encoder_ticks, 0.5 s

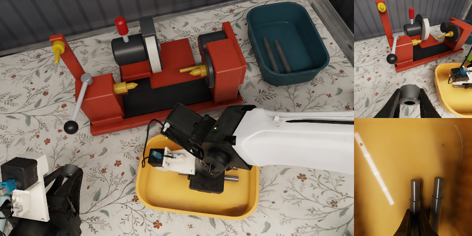R joints 44 102 60 -36 -1 -24, 239 -57 20, 11 16 -98, 93 -36 5, 12. L joints -39 34 22 -10 -16 -6, 240 167 186, 86 -35 -37, -38 -93 0, 28. Camera 61 -12 625, 48 -4 -88, -22 -97 -8
2550,3212,2727,1640,2033,1772,12,1601,2437,2300,1930,1864,1976,28

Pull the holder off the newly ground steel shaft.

2550,3212,2727,1640,2032,1774,7,1601,2437,2300,1930,1864,1976,15
